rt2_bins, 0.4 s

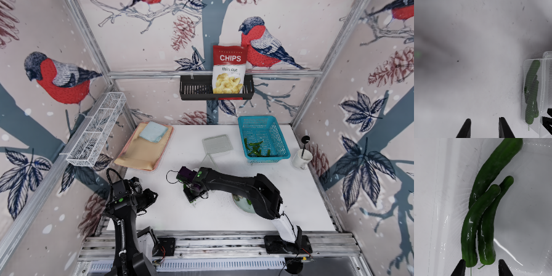R 216 129 50, 8 23 -97, 58 -81 -14, 27. L 196 316 89, 50 -29 -82, 35 -80 49, 26. Camera -107 60 898, 64 -1 -77, -2 -100 0

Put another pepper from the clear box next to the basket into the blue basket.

0 128 129 121 128 130 127 185 128 128 128 128 128 128 186
